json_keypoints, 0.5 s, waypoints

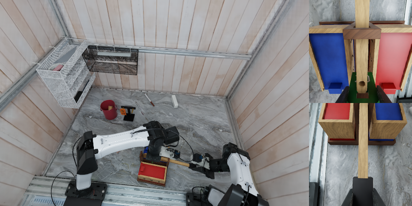R 137 -234 112, 9 71 -69, 99 -11 1, 23. L 157 -31 150, 0 -1 -100, -100 10 0, 35. Camera -106 -41 880, 64 4 -77, 9 -100 2
{"right": {"points": [126.3, -319.6, 195.4, 115.0, -231.4, 111.9, 158.2, -236.2, 112.3]}, "left": {"points": [156.9, -30.2, 269.5, 129.8, -28.5, 149.4, 184.9, -34.0, 149.7]}}

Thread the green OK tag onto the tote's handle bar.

{"right": {"points": [125.7, -319.2, 195.4, 119.6, -231.2, 112.5, 151.8, -234.8, 112.6]}, "left": {"points": [156.0, -45.5, 261.6, 134.9, -46.1, 141.4, 178.8, -50.7, 141.8]}}
